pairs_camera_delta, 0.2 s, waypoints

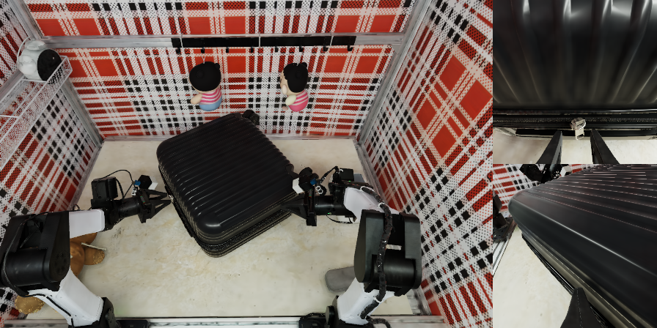R 116 127 829, -94 8 34, 19 -69 70, 0. L -267 115 911, 79 -14 59, 52 65 -55, 27. Camera 885, -1 -64 -77

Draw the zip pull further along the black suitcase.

R: position x=+0 y=+0 z=+0 | L: position x=+7 y=+0 z=+5 rotation rx=+0.6 ry=-0.1 rz=-0.1 grip=+1
